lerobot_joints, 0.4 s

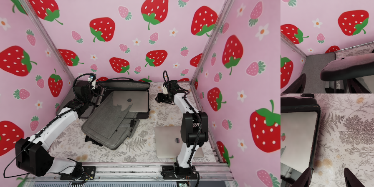R joints 3 106 84 -38 -22 7, 455 -224 128, 44 40 -80, 12 -92 -38, 59. L joints -17 84 71 -5 -24 18, 461 238 304, 95 13 -29, 0 -91 -40, 71. Camera -92 -88 879, 63 1 -78, 0 -100 -2
{"right_j1.pos": 3.1, "right_j2.pos": 106.3, "right_j3.pos": 83.8, "right_j4.pos": -38.2, "right_j5.pos": -21.8, "right_j6.pos": 6.6, "right_grip.pos": 64, "left_j1.pos": -16.9, "left_j2.pos": 84.1, "left_j3.pos": 70.5, "left_j4.pos": -5.0, "left_j5.pos": -24.1, "left_j6.pos": 17.6, "left_grip.pos": 77}

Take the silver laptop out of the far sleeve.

{"right_j1.pos": 2.9, "right_j2.pos": 106.6, "right_j3.pos": 84.0, "right_j4.pos": -38.6, "right_j5.pos": -22.1, "right_j6.pos": 6.6, "right_grip.pos": 65, "left_j1.pos": -17.4, "left_j2.pos": 80.8, "left_j3.pos": 66.0, "left_j4.pos": -3.3, "left_j5.pos": -25.0, "left_j6.pos": 17.4, "left_grip.pos": 75}
